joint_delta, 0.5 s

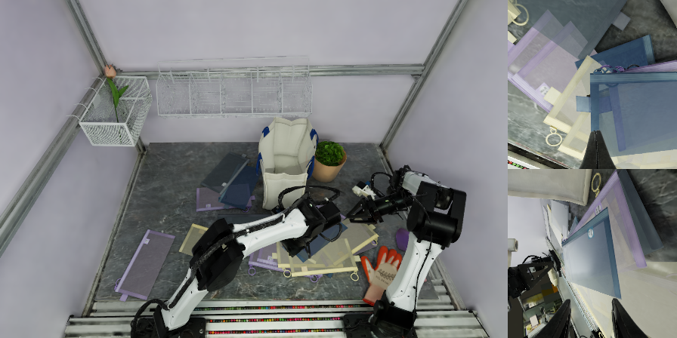R joints -20 126 88 -90 -50 -45, 325 -289 88, -9 84 -53, 3 -53 -85, 41. L joints -63 125 109 -71 -11 -98, 228 -69 94, 17 5 -98, 57 -82 6, 0. Camera -109 70 900, 63 -2 -78, -2 -100 0

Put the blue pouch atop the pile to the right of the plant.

R500500500500500500501 L498553523503499503500
